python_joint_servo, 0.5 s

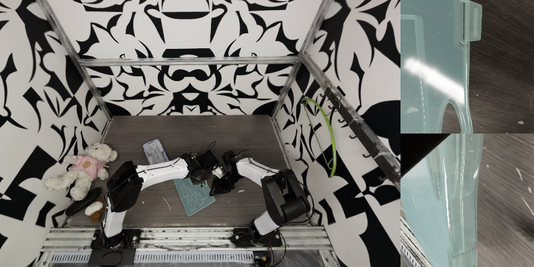R joints 21 90 48 -50 -38 -4, 177 -125 61, -26 56 -79, 31 -72 -61, 24. L joints -57 118 90 -42 -8 -83, 262 -77 66, 27 -19 -94, 41 -86 30, 7. Camera -117 -59 889, 62 0 -78, -1 -100 0
right.servo_j([0.371, 1.570, 0.830, -0.881, -0.664, -0.065])
right.gripper.move(0.024)
left.servo_j([-1.002, 2.053, 1.564, -0.729, -0.146, -1.456])
left.gripper.move(0.007)

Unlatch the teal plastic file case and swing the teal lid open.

right.servo_j([0.366, 1.587, 0.856, -0.868, -0.637, -0.050])
right.gripper.move(0.033)
left.servo_j([-1.001, 2.061, 1.562, -0.725, -0.138, -1.444])
left.gripper.move(0.000)
